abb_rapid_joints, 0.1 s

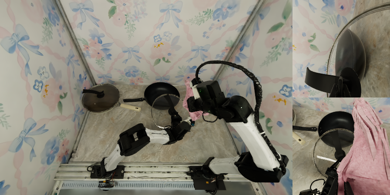R joints 39 78 110 -78 18 18, 269 -153 383, 70 17 -69, 23 -97 -1, 8. L joints -68 124 80 24 -61 64, 335 -134 149, 98 -10 -19, -20 -13 -97, 7. Camera -118 78 882, 63 -1 -77, 1 -100 1
T_ROB_R: MoveAbsJ [38.9,78.1,110.1,-78.3,18.0,18.5], vmax, fine, tool0;
T_ROB_R: g_MoveTo 8.5;
T_ROB_L: MoveAbsJ [-67.7,123.9,80.0,24.0,-60.7,64.0], vmax, fine, tool0;
T_ROB_L: g_MoveTo 6.6;

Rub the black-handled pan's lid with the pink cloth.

T_ROB_R: MoveAbsJ [32.3,71.7,104.1,-79.5,10.5,9.0], vmax, fine, tool0;
T_ROB_R: g_MoveTo 0.0;
T_ROB_L: g_MoveTo 0.0;
